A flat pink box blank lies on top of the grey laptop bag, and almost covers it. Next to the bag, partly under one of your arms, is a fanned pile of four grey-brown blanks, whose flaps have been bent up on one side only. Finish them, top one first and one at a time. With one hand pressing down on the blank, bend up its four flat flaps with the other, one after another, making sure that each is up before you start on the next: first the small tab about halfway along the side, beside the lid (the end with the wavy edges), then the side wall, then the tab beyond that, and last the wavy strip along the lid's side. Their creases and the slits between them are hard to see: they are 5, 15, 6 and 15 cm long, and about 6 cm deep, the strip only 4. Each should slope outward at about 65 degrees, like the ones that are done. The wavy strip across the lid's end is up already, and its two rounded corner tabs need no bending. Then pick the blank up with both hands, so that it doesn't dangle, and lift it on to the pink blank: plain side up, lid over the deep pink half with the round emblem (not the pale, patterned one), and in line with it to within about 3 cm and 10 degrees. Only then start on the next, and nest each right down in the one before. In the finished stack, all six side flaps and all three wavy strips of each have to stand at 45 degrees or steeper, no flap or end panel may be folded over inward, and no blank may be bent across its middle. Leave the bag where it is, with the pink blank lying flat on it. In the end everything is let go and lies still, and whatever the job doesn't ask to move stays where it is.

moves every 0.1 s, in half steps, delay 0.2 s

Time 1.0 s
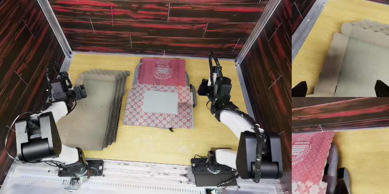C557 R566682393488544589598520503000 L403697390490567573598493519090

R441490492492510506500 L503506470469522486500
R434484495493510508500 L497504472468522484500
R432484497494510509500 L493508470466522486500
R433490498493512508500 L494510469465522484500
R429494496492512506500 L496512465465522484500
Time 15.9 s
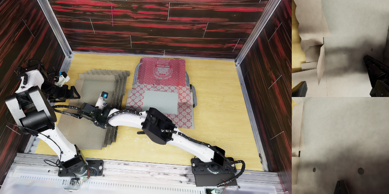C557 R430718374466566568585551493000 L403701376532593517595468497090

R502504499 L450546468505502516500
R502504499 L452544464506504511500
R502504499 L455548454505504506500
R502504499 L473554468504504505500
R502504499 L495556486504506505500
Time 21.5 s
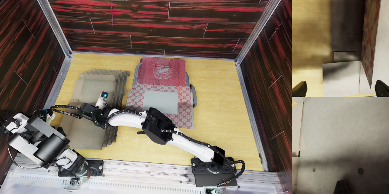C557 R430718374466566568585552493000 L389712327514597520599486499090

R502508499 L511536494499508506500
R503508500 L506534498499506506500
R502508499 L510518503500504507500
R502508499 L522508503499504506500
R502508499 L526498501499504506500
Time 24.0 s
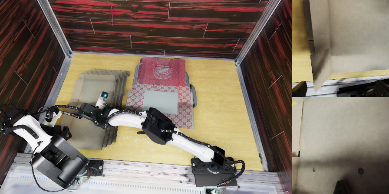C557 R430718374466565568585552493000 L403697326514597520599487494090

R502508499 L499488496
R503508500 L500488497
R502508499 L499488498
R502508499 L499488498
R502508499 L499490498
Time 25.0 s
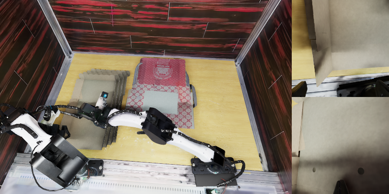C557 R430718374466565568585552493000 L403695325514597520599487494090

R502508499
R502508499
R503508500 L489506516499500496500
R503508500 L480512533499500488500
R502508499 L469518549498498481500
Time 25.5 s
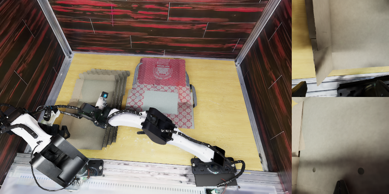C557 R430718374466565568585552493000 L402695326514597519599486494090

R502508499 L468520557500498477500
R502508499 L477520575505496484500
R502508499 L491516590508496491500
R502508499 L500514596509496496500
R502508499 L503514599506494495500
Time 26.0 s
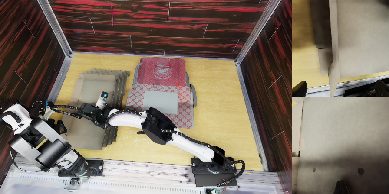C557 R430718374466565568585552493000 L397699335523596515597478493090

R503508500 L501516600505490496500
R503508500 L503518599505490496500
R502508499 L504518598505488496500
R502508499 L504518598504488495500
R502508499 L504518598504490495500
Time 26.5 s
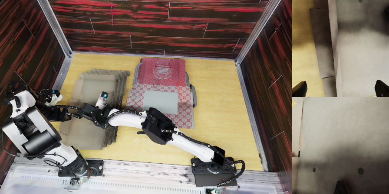C557 R430718374466565568585552493000 L398701354523596516597478492090

R503508500 L505520599504490495500
R502508499 L507520598504492495500
R502508499 L509520594504492495500
R502506499 L510522596502492493500
R502506499 L512526594502492493500
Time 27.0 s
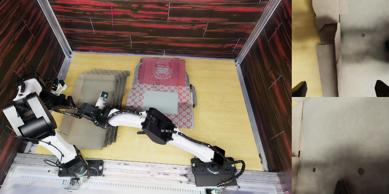C557 R430718374466565568585552493000 L398704370523596516597478492090

R502508499 L511528590502494493500
R502508499 L514534587502494493500
R503508500 L514534580501494494500
R502508499 L516534573501494494500
R502508499 L515532562501494494500
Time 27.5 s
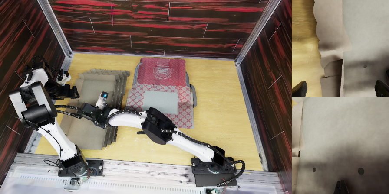C557 R430718374466565568585552493000 L399707387523596517597478493090

R502508499 L510526540501494494500
R503508500 L511532524500496493500
R502508499 L513538513498496494500
R502508499 L514542509499496496500
R502508499 L516542508501498494500
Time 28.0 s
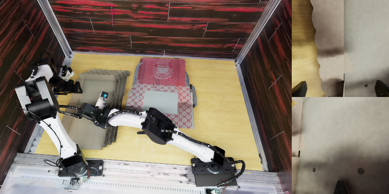C557 R430718374466565568585552493000 L400711394523596518597478494090

R502508499 L517540502498498494500
R502508499 L516540501498498494500
R502508499 L516542501498498494500
R502508499 L517546499497498492500
R502508499 L516544498495498494500
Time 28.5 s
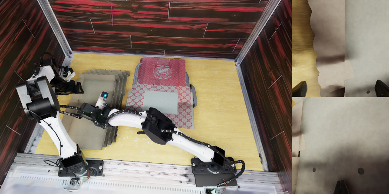C557 R430718374466565568585552493000 L400713395522596519597479494090

R503508500 L514538499495498494500
R503508500 L514534499497498492500
R503508500 L515530496497498492500
R502508499 L515530496495498494500
R503508498 L514530495495498494500
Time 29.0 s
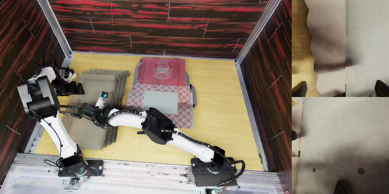C557 R430718374466565568585552493000 L400715395522596519597479494090

R502508499 L514528495495498494500
R502508499 L512524496495498494500
R502508499 L509516498
R502508499 L504504502
R503508500
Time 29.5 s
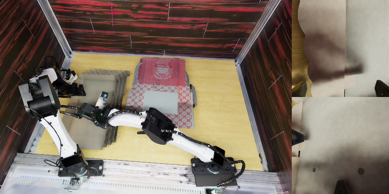C557 R430718374466565568585552493000 L402719395525595517597476496090

R502508499
R502508499
R502508499
R503508500 L513500497501498502500
R503508500 L526500495
R502506499 L531494494
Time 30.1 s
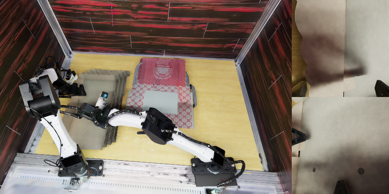C557 R430718374466565568585552493000 L402719395525595517597475496090

R502506499 L532486496
R502508499 L526478495
R502508499 L526468495
R502506499 L532456496500500490500
R502506499 L539446495499500483500
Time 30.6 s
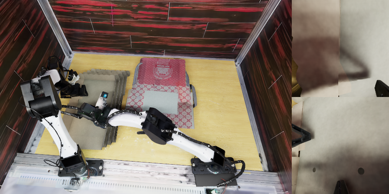C557 R430718374466565568585552493000 L404720395522596518598478498090

R502508499 L544430494500502467500
R502508499 L549418495500502454500
R502508499 L546418495501502446500
R503508500 L538428494500504444500
R503508500 L524452492500504460500
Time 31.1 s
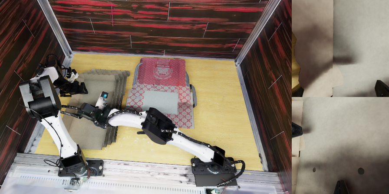C557 R430718374466565568585552493000 L408712396534592518594466499090

R503508500 L508472491499502476500
R502506499 L497470490498502501500
R502508499 L485456494500504520500
R502508499 L482458496501502522500
R502508499 L482460499505502519500
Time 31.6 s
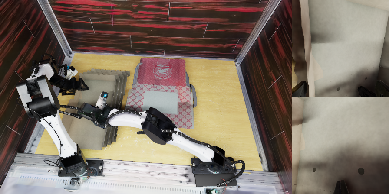C557 R430718374466565568585552493000 L410707395546587517588453499090

R502506499 L486464498505502514500
R502506499 L487468500504500512500
R502508499 L488468501504500509500
R502506499 L488468501504500509500
R502508499 L492470503505500506500
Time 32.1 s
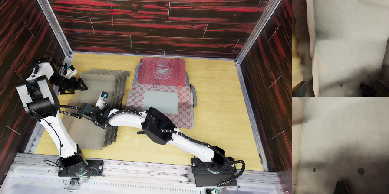C557 R430718374466565568585552493000 L409706394542590516591458499090

R503506500 L494478502504500505500
R502508499 L497492500
R502508499
R502506499 L500506500
R502508499 L500504500
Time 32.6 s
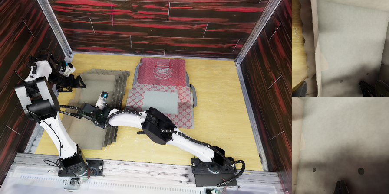C557 R430718374466565568585552493000 L408701395539590518592461498090

R502506499 L500504500
R502506499 L500504500
R503508500 L500504500
R503508500 L500504500
R502508499 L500504500
R503508498 L501504502
R502508499 L500504500
R500500503 L475494487502500509460
R499494506500500500500 L449484473505500519460
R496488508 L433474465505502526469
R495472504504500505500 L439478441507502525490
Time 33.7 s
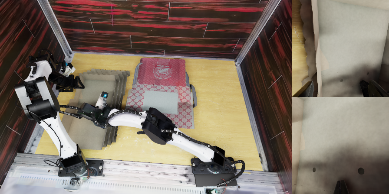C557 R430718374466566568585551493000 L406702394537591518593463497050

R494458502505500506500 L456488420506502521495
R494446499506500508500 L475502408504504515500
R497446500506500508500 L482512413504504512500
R497448502505500506500 L484514429506504511500
R496446505506502508500 L487516440506504511500
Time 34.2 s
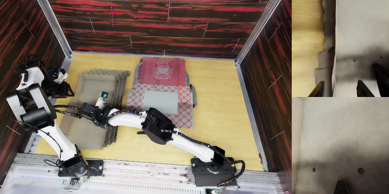C557 R430718374466566567585552493000 L399700379528594519596472498041

R496446505505502506500 L489514453506504511500
R496446505505502506500 L490516467507504510500
R496446505505502506500 L493520478506504508500
R496448505505502506500 L493522485505502506500
R496448505505502506500 L495520486504502505500
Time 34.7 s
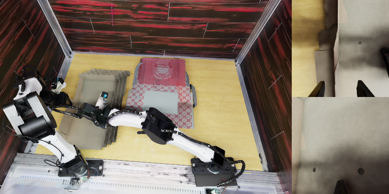C557 R430718374466566567585552493000 L399704369525595520597475496041

R496450505505502506500 L494514489505500504500
R495450506506502508500 L494512489505500504500
R492454509507502510500 L494512489505500504500
R487454510507502512500 L497512490
R484456509508502514500 L497508492
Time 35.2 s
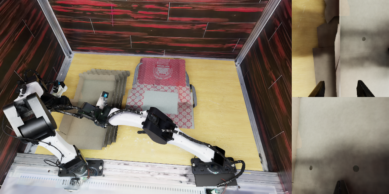C557 R432718373468568566587548492000 L399707367525595520597475496041

R484460509508502514500 L496502495
R486468511509502511500 L495498496
R492482509506502508500 L495498496
R496496505 L496500495
L496500495
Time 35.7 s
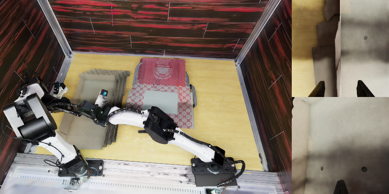C557 R430712374464564568584554493000 L399708366524595520597476496041

R501506502 L498500497
R503508500
R502508499
R503508498
R502508499
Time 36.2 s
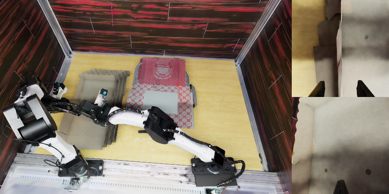C557 R429712375464563569583555494000 L398708366524595522597477495041

R502508499
R502508499
R502508499
R508478494496498495527 L498500497500498500460
R513450490495498494527 L495502496500496500460
R513432487494498495519 L495502496498496501482
R517404482494496499500 L494502499
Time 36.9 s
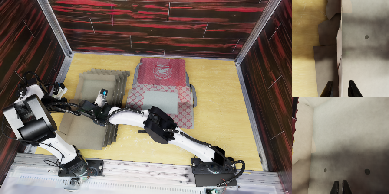C557 R431713374466565568585552493026 L399708365524595522597476496002

R523388475493494500500 L494502499
R519414475493496500500 L494502499
R530448464482492493500 L494502499
R541486451472488483500 L494502499
R552510440466484478500 L478500501
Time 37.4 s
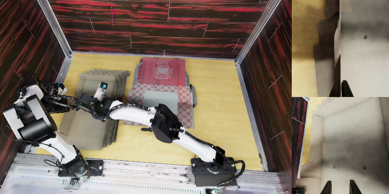C557 R434695372465565567585552493026 L398708365524595522597476496002

R557510439466486478500 L466498501
R553508444469488483500 L458496504
R535504460476492491500 L469498506
R530508464478492491500 L489502506
R527508469481494495500 L502504503499506496500
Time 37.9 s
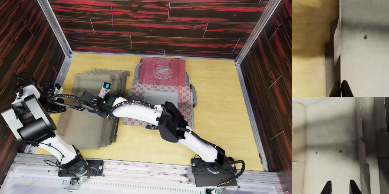C557 R443695364470579554591540493026 L392707365520595523598479500002

R527508469482494493500 L502504503499506496500
R523502475484496495500 L502504503499506496500
R517496477485496497500 L504504502499504496500
R519498478485496497500 L504502502
R520498477486496495500 L506500501
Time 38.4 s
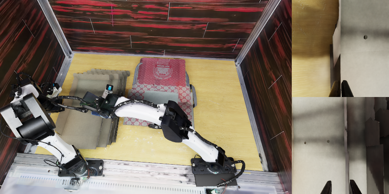C557 R446697360472583548593535493026 L392708366521595523598479498002

R523498477486496495500 L506500501
R518498481489498499500 L506500501
R513498485490498500500 L506500501
R507496490493498500500 L506500501
R504496492493498500500
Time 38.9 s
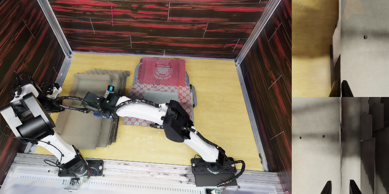C557 R449697358473586544594533493026 L392708366521595522598479497002

R504496492493500500500
R504496492493500500500
R502494493
R499492496
R499490498
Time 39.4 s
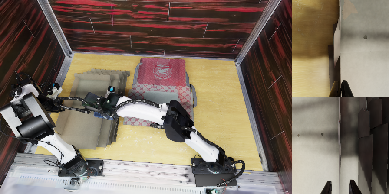C557 R450698357474587541595531493026 L392708366522595522597478497002

R497488502
R497490502
R497494502
hold
hold
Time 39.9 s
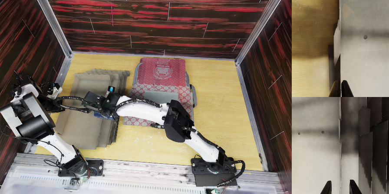C557 R449697356473587541594533493026 L392708366522595522597478497002

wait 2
R500510507
R498520514
R497528520
R494536522
R490550520
R488560517
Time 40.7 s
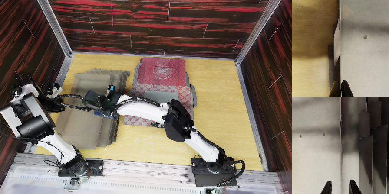C557 R449696359472587542593534491026 L392708366522595522597478497002

R485570514501496494500
R489572509498496491500
R490578507498496491500
R492576509497496490500
R490572510498496491500
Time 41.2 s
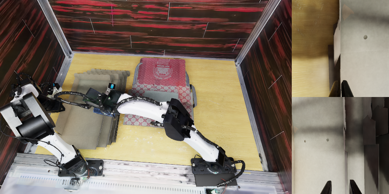C557 R447698361470585543592537491026 L392708366522595522597478497002

R490572510498496491500
R490570510498496491500
R489564509498496491500
R490556507498496494500
R492554503498496494500
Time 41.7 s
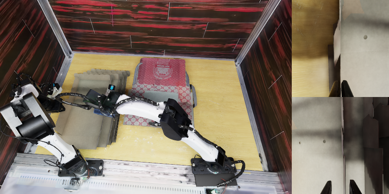C557 R447702363471586543593536491026 L392708366523595522597477497002

R496552501497496492500
R497552500498496491500
R497554500498496491500
R498554501498496491500
R500548500498496491500
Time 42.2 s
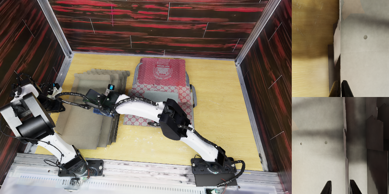C557 R446702363470586543593537491026 L392708366523595522597477498002

R500532500498498494500
R500512500
hold
R500496500
R500496500
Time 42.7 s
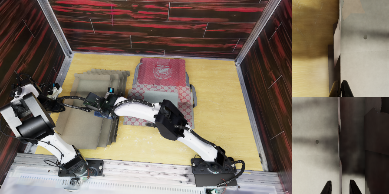C557 R446709363473587541594532492026 L392708366523595522597477498002

R500496500
R500496500
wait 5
R503496500500500500474
R507496500500498500474
R507496500500498500490
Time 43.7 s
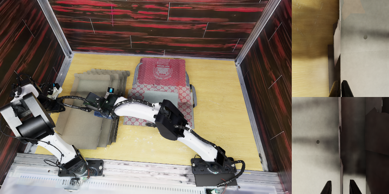C557 R446709363473587541594533492010 L392708366523595522597477498002

R506496498
R506470498 L499476498
R506446498 L497452500
R536412505 L526420508
R563388513 L556392517
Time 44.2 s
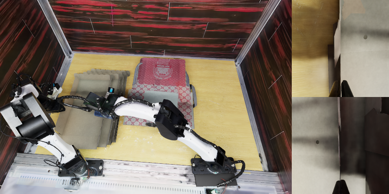C557 R446707363473587540594533491002 L393706366523595522597477498002

R592378515 L583382520
R605370515 L597382521
R574406509 L566420510
R540450500 L533458500
R514490492 L508486491
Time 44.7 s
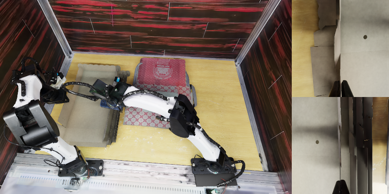C557 R460686368473586543594534491002 L407687370522594524597478497002

R507508490 L502492493
R504506492 L499492496
R502502493 L497492500
R502498496 L496492501
R502494499 L495492504
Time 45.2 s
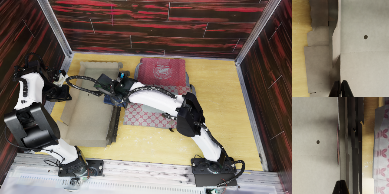C557 R461687367473588540594533491002 L408687369523595522597476498002

R500492500 L495492504
R500490500 L497496502
R500490500 L497496502
R501490502 L497498502
R501490502 L497500502
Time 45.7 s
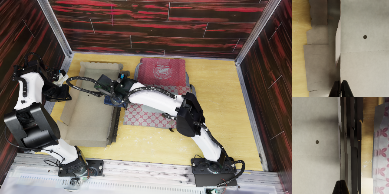C557 R461687367473588540594533492002 L408686369523595522597477498002

R501490502 L497500502
R503492500 L497500502
R501494502 L497500502
R501496502
hold
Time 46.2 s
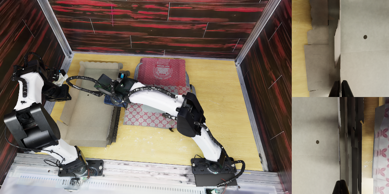C557 R461686367472587541594534492002 L408685369523595522597477498002

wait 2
R529488505 L526490508
R556476510 L553476513
R574468511 L573466517
R584468514 L581466516500500500500
R583482512500498500499 L581474514
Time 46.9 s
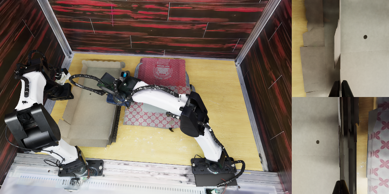C557 R468683368473587542594533491002 L415683371524594522597476497002

R572500508 L570486509
R570512509496496498499 L569496508494498499500
R570516512496494498499 L570502509496496498500
R577516514497496500499 L575506513496496498500
R581514516 L579508515496496498500
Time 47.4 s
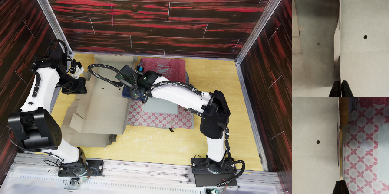C557 R485679371473586543594534490002 L431679374526594523596474495002

R581514516 L579510518496498498500
R582516518 L580514519495498496500
R553518513 L554516514
R553520513 L554518514494498499500
R558520513494496502499 L559518515494498499500
